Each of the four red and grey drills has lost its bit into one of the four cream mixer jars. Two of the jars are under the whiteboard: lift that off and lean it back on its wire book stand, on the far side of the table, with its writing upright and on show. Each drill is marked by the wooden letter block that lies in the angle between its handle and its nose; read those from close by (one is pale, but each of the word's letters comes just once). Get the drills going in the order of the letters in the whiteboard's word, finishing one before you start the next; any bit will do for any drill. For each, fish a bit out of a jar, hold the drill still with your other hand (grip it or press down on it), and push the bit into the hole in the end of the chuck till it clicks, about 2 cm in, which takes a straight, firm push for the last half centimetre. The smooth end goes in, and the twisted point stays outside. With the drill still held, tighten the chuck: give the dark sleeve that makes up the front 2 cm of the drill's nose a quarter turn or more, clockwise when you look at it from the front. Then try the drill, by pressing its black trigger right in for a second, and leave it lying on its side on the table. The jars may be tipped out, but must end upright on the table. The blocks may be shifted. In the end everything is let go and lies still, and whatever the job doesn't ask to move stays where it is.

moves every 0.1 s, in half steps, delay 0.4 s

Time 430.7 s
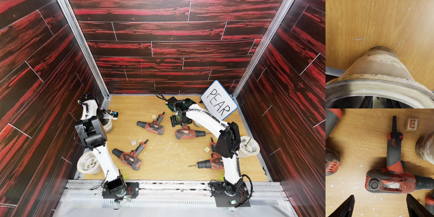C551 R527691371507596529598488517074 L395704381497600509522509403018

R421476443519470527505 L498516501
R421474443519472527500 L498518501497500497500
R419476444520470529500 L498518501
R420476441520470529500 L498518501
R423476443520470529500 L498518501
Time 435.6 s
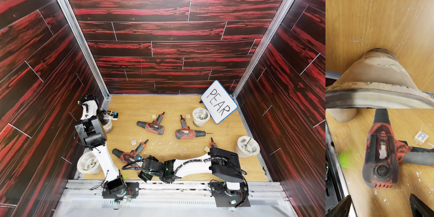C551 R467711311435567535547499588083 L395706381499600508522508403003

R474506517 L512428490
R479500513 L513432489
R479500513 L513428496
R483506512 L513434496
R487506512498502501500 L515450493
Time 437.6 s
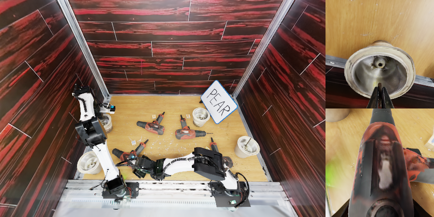C551 R458719316435567535547500588068 L395689382500600506522506403003

L497482499505498503497
L497484499
L498490501
hold
L498504501
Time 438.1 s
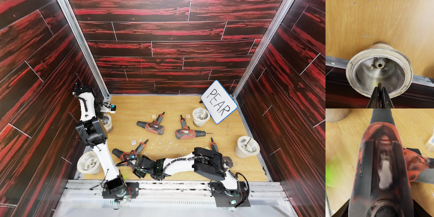C551 R458719316435567535547500588069 L396688382500600507522507403003

L498504501
L498504501
L501504502
L500504500
L498504501
L498504501
L500504500
L501504502
L500504500
R497502499 L500504500
R492506502 L500504500
R487508506 L499504498
R480506510499498504490 L499504498
R479502513500498506490 L499504498
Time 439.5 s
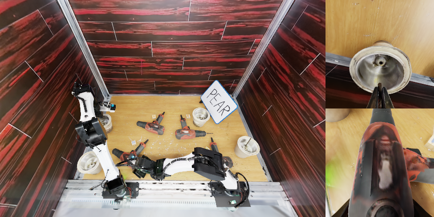C551 R458719316435567535547500588069 L396685382499600509522509403003

R480496515500500506490
R476490516501500508490
R474492519500500506490
R471492520
R467492523
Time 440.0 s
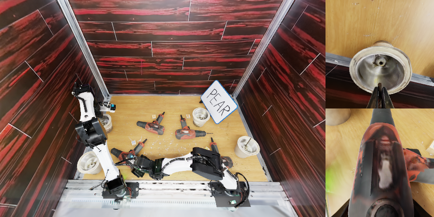C551 R455719317433566535547500588069 L396686382499600509522509403003

R466494524
R466496524
R466496524
R467498523
R500500500500500500490
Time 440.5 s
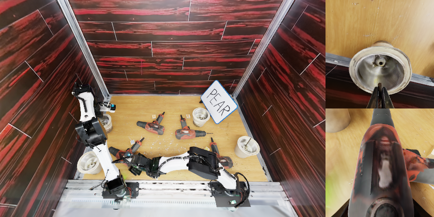C551 R450719320432564536546500589069 L396686382499600509522509403003

R500500500
R518500492
R518500492
R513500494
R504500501
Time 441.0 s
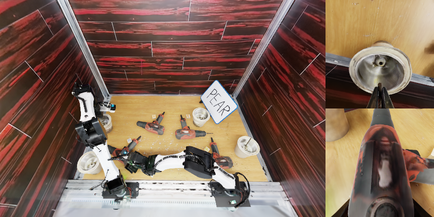C551 R444719322431563536546500589069 L396686382499600509522509403003

R501500502499500496490
hold
hold
hold
hold
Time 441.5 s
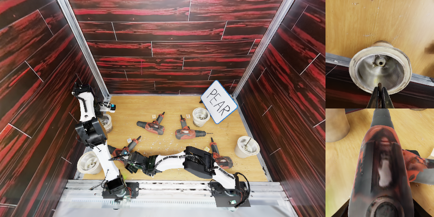C551 R444719323430562536546500589069 L396686382499600509522509403003

hold
hold
hold
hold
R500500500
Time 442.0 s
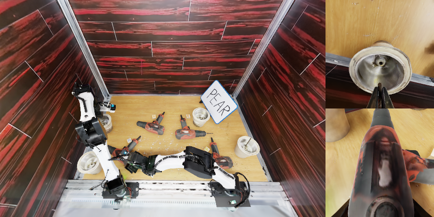C551 R444719323431562536546499589069 L396686382499600509522509403003

R497498499499500503490
R492498496499498504490
R487498494498496507490
R482496491499494509490
R478494490497494511490
R474488490498492513490
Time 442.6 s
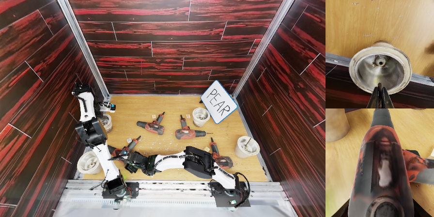C551 R444719323431563536546499589069 L396686382499600509522509403003

R472480490499492515490
R470476491499492515490
R468472491499492517490
R464472493499494515490
R465474494499494515490
R459474496499494515490
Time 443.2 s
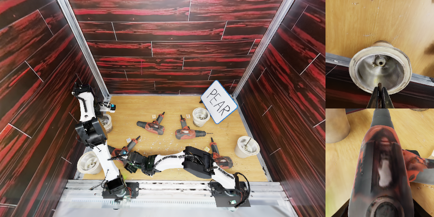C551 R443719323430562536545500589069 L396686382499600509522509403003

R459476496498496513490
R463480497497496511490
R470484497497498511490
R478486497497498509490
R482490497496498508490
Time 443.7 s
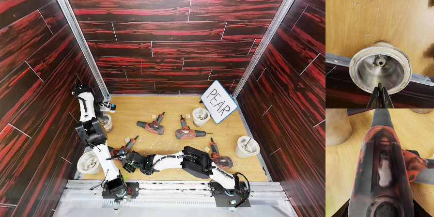C551 R441719323429561535544500590069 L396686382499600509522509403003

R486490496496498508490
R488490495496498508490
R493492498497500505490
R498494501499502503490
R503496503498504501490
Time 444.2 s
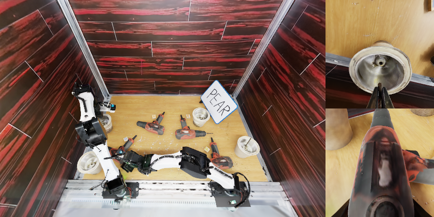C551 R437719323429561535544500590069 L396686382499600509522509403003

R508498506499506498490
R511500509499506496490
R511500507499506496490
R511500507499506498490
R509500503
R509500503
R509500503
R510500505499506498490
R510500505499506498490
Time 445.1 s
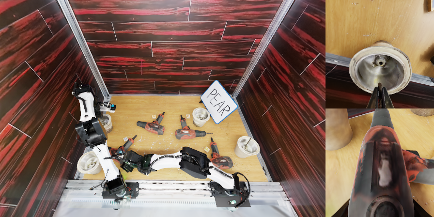C551 R437719323429561535544500590069 L396686382499600509522509403003

R510500505
R510500505
R510500505
R509500501
R506500500
R506500500
R504500501
R504502501
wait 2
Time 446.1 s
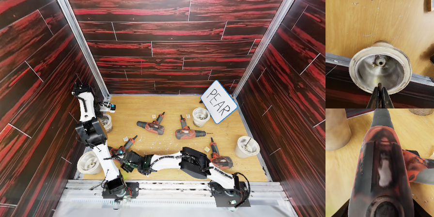C551 R438719323430561536546500589069 L396686382499600509522509403003

R502498499499500498516
R500498500500500500516
R498498501500500500515
R486480502502498508500
R475464502507496515500
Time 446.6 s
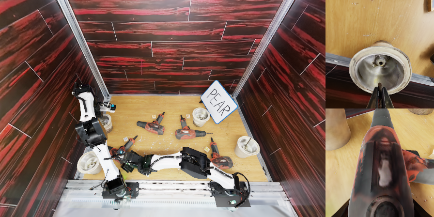C551 R438719323430562536546500589069 L396686382499600509522509403003

R477460499507494515500
R486446494507494515500
R497434490507494515500
R505418484507494515500
R507402481507494517500
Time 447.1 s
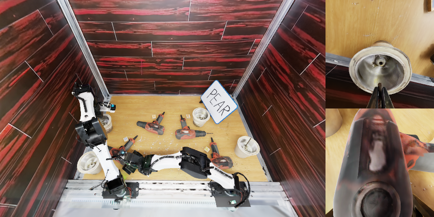C551 R442723323435567536548499588083 L396686382499600509522509403003

R508386479507494517500
R510378474507492517500
R497402476507492517500
R503408482504488513500
R512414490504484511500
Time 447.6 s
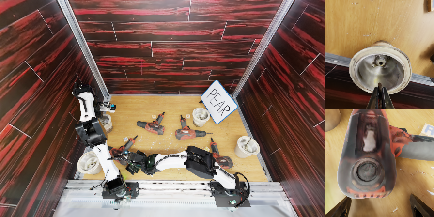C551 R448720322438569537549498587083 L396686382499600509522509403004

R513424494503484510500
R514422510504480511500 L503500501500498500497
R519426532504480511500 L505500503498496501497
R529438543504478507500 L508500504498494501497
R528446550504478507500 L519498515499490503497
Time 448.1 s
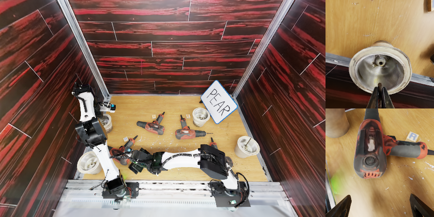C551 R457706320438570536549498587083 L396686382499600509522509403004

R525450547504476507500 L531498524499488504497
R523456547504474507500 L539496532499486504497
R507460529505476509500 L529494524501488504497
R505462530506476511500 L533492523502486506497
R511464534506474511500 L541490523502486506497
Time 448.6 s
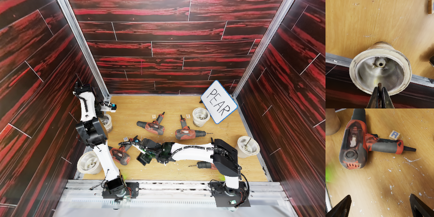C551 R468699330440572534547499588083 L398686383498600508524508403004

R519464546505474509500 L551488528502484508497
R506460538508476512500 L541488523504488507497
R507460542508478512500 L545494517502486506497
R509462541510476512500 L546498513502484506497
R517464547508474512500 L552498513502482508497
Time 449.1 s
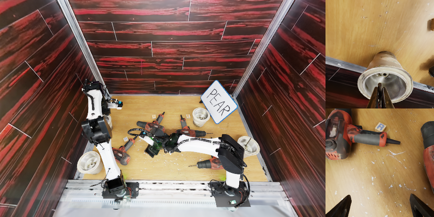C551 R478699340442576529544499590084 L406686389494599508529510405004

R506464538510476512500 L538498509502484506497
R510466543511476513500 L543510509500484506497
R508470546513476515500 L541522510498484507497
R513470555513474515500 L543534509496482508497
R504470545513476515500 L530532509497484505497
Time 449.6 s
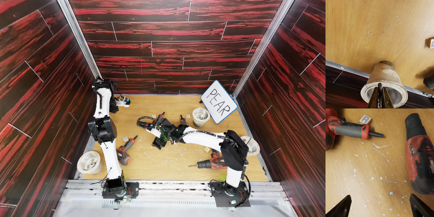C551 R489699351444579526543500590084 L418685392490599509533512406004

R502480546514478517500 L526546509495484506497
R498492547514478517500 L518556509495482506497
R502506554513478515500 L517568507494480506497
R490500547514480517500 L509552510495486506497
R487514544512482513500 L507560508495486506497
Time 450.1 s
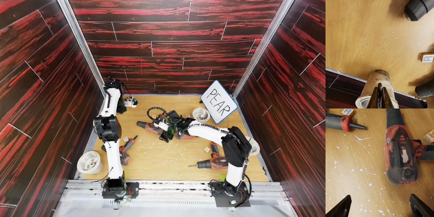C551 R499701361445580525542500591084 L428689393487599506538510408004

R484524536510482512500 L508568506495486506497
R481526531508482512500 L505570503493486504497
R474514525511482513500 L506576505493490504497
R469498522513484515500 L504576507495492504497
R461486517514482517500 L502568506499494503497
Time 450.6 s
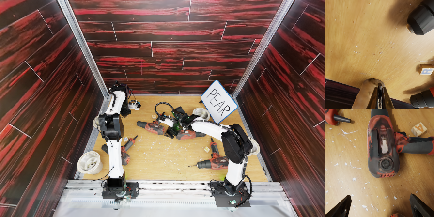C551 R506704368445580524541501591084 L431700393484599499545506411004

R459484515514482517500 L500560506
R461486515513484515500 L498550507503498501497
R461486515513484515500 L499542509
R465486515512486513500 L498536507501498502497
R472484517512490511500 L497532505
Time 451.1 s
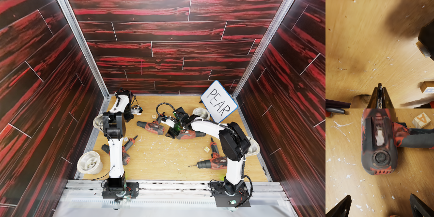C551 R508708370446581522541502591084 L432714392483598492549501413004

R480480515509494510500 L499526503
R485480513509498508500 L497520499
R492488507 L497514499
R499496503 L498510501
L499506503
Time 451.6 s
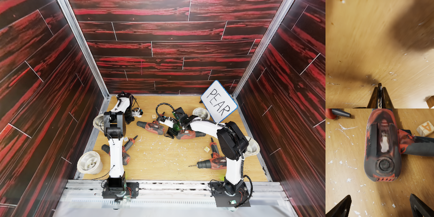C551 R505709371441578521535501594084 L432721392483598492550502413004

L498506501
L498506501499498503514
L498504501499500503511
L500504500498500501508
hold
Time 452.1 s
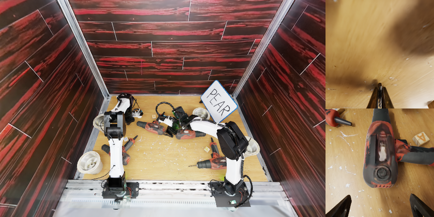C551 R503707372438575523534499594084 L432722392483598492550502413004

hold
hold
hold
hold
L504502505503500497500
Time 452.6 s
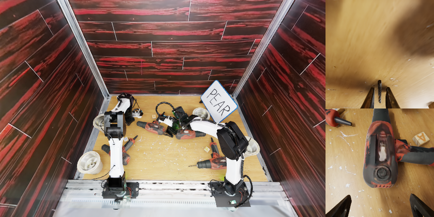C551 R503707372438575523534499594084 L432723392482598492550502414014

L505502509506502492500
L503500510514504483500
L503498510519504473500
L501492502524504463500
L494488502526504456500
L491484497525506460500
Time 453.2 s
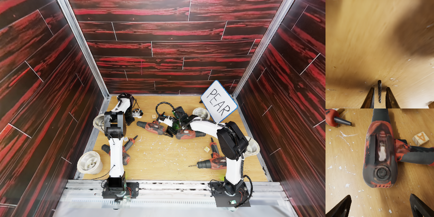C551 R503707372438575523534499594084 L432723392482598491550501414014

L486480494521506468500
L485478492517506476500
L490478495515506482500
L489478493513504488500
L486476488510502491500
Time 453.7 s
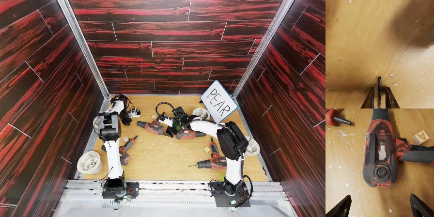C551 R504707372439576523534499594084 L431723392503600503551501414014

R500496500 L481476485508500493500
L481476485506500494500
L486476488507502496500
L491476490506502498500
L493476492506502500500
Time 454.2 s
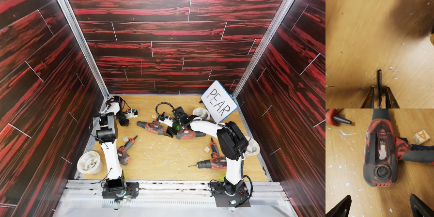C551 R504707372439576523534499594084 L430723391513599508551501414014

L493476492
L493476492
L494476495
L497478503506502500500
L500482506
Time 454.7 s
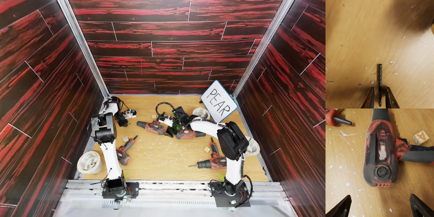C551 R504707372439576523534499594084 L428723390515598509551500414014

L501492504
hold
hold
hold
R497500503
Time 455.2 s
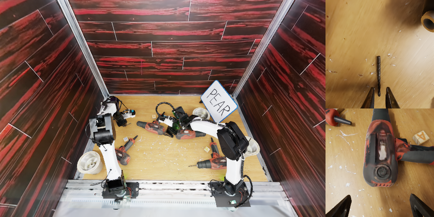C551 R504707372439576523534499594084 L427720389514598511551502414014

R491502505
R480514510501502502500
R467524515 L501502504
R454540521 L501506504
R452554526 L500508506
R460550525 L500508506
R466542525 L500512506
R469530527 L500516506
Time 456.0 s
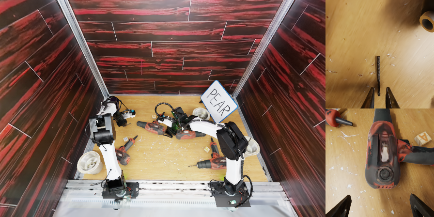C551 R502708371439576523534500594084 L427720389515598511551502414014

R469526527505500503500 L500518506
R474526523 L500520506
R477528520 L499522504
R480528517 L501524502
R481526514 L500526500
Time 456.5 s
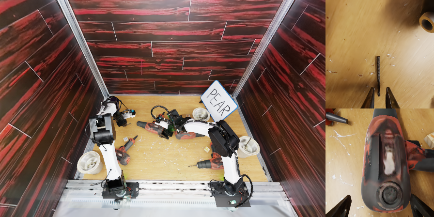C551 R496715373439576522534500594084 L427720389515598511551502414014

R484520516 L501530496496500499500
R486516515 L501536489492500501500
R488514516 L500538487492500501500
R488514516 L500538487492500501500
R488514516 L501536489492500501500
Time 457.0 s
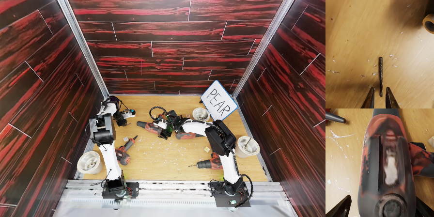C551 R494718373439576522534500594084 L427720390515598513551504414014

R491514511 L499534492492500501500
R496508508 L499532492494500500500
R499502503500500500460 L500528494494500500486
R499498503501500502460 L499516496496500501486
R498498501499500503460 L501512491
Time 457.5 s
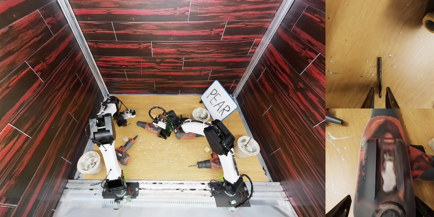C551 R493719375439576523534499594084 L427720389515598512551503414014

R497498499499500503460 L501512491
R497498499499500503460 L501512491
L502512493
L502512493
L502512493
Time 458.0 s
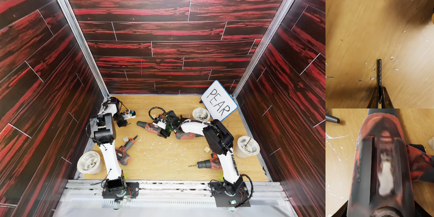C551 R493720375439576523534499594068 L427723389515598511551502414003

L499512492
L499510492
L499510492
L499510492
L499510492
L499510492
L500510494
L499510492
L499510492
L500510494
L499510492
L499510492
L501508491
R500498500 L501500491
L501494491
L501480489
R499500498500500500490 L503464489496500499497
L503452489
L504442492
L502436506
L501434516508500499497
L500438519511500501497
L500440521513500500497
L501440523515500501497
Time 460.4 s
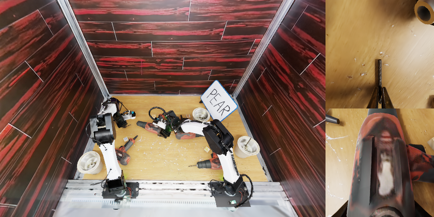C551 R493720375439576523535499594069 L428721386516599505551496414004

L500434527517500501497
L500430532518500503497
L500430532520500502497
L500436527518500503497
L501442523515500501497
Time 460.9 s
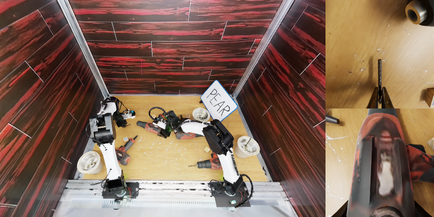C551 R493720375439576523535499594069 L428719385516599503551495414004

L501442523515500501497
L500442525517500501497
L500444525517500501497
L500450521515500501497
L501456516513500500497
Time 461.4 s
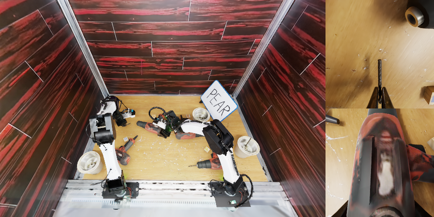C551 R493720375439576523535499594069 L428717386516599504551495414004

L501470510510500499497
L501488504
hold
L504508499
L504508499
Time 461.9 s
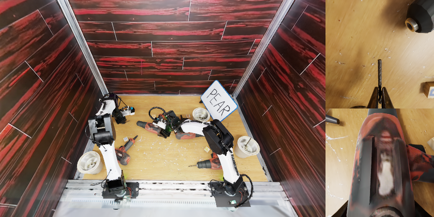C551 R493720375439576523535499594069 L427711389514598510551501414004

L502508499
L499508498
L499508498
L501508497
L501506497
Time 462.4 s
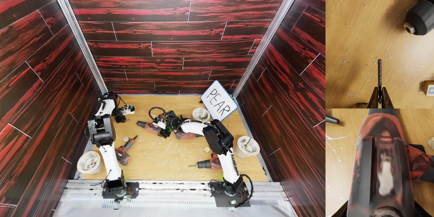C551 R493720375439575523535499594069 L428709389515598512551503414004

L500504500
hold
hold
R499498496 L501502497
R498496494500496500490 L501502496
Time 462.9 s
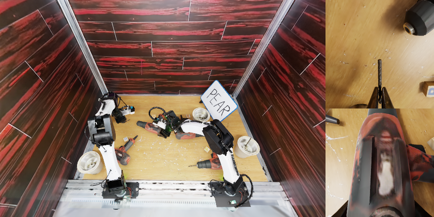C551 R493720375439575523535499594069 L428710389515598511551502414004

R497492484499492504490 L506498487498504501497
R494486475500488506490 L510494480498508501497
R497482463498486507490 L514486472499510498497
R499480452495482506490 L517476469500512500497
R503484444493480504490 L516470472502512499497
R504486440490480503490 L516470472502512499497
R508488439490480503490 L520474464499514498497
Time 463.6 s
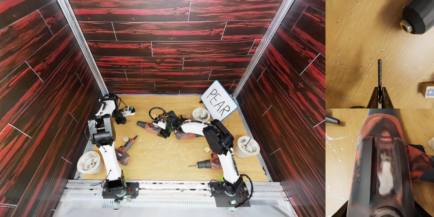C551 R493720375438575524535499594069 L428712387516598509550500413004

R509492436490480501490 L521478455499516496497
R514492433488478502490 L525474448499518496497
R518494431488478502490 L528472443499520496497
R522494430488478502490 L530468442499520496497
R526494431488478502490 L530470442497520497497
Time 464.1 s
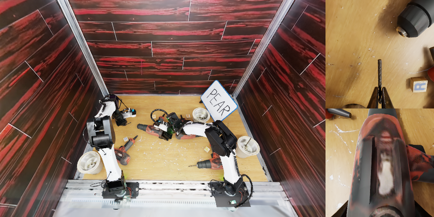C551 R495720370437575520530499595069 L431709382517598508545500410003

R526494431488480502490 L529474440497520497497
R527494433488480502490 L531476438497520497497
R529496434488480502490 L530478436497520497497
R530496436488480502490 L531476438497520497497
R532496435488482502490 L529478440497520497497
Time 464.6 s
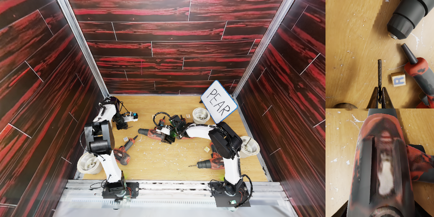C551 R499720363436575516523499597069 L436705372520598506535499406004

R535496438488484502490 L531480440497518497497
R537496440485484500490 L531484438495518497497
R538498442485484500490 L533486439495518497497
R540498441485484500490 L534490441497518497497
R541498437485484500490 L534496441497518497497
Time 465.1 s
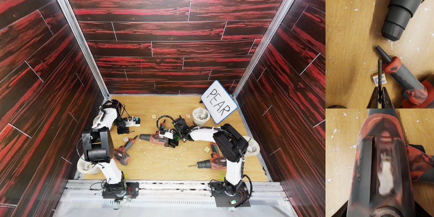C551 R504720355434575510514499599069 L442702362521598503525498403004

R543498438485486499490 L532504444497518499497
R542498440485486499490 L532510448499518498497
R543498444485488499490 L529522453499518498497
R545498444485488499490 L525530459501518497497
R538498454485490499490 L517522474502512499497
